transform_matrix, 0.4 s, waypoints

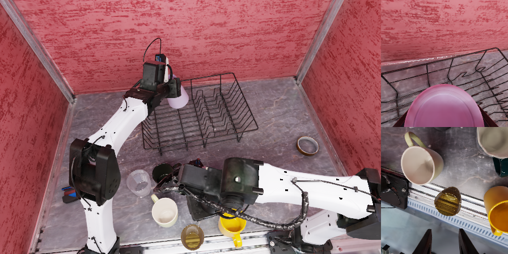R 79 16 210, 2 28 -96, 22 -94 -27, 32. L 548 71 229, 77 -32 -55, -25 -95 19, 67. Camera -82 43 854, 56 -4 -83, -9 -100 -2
right matrix: 0.976 0.219 0.015 0.079 0.206 -0.937 0.283 0.016 0.076 -0.273 -0.959 0.210; gripper: 0.032
left matrix: 0.588 -0.254 0.768 0.548 0.008 -0.948 -0.320 0.071 0.809 0.194 -0.555 0.229; gripper: 0.067

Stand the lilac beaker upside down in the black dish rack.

right matrix: 0.906 0.387 0.174 0.053 0.385 -0.922 0.043 0.018 0.177 0.028 -0.984 0.126
left matrix: 0.593 -0.365 0.718 0.571 -0.233 -0.931 -0.281 0.078 0.771 0.000 -0.637 0.151; gripper: 0.032
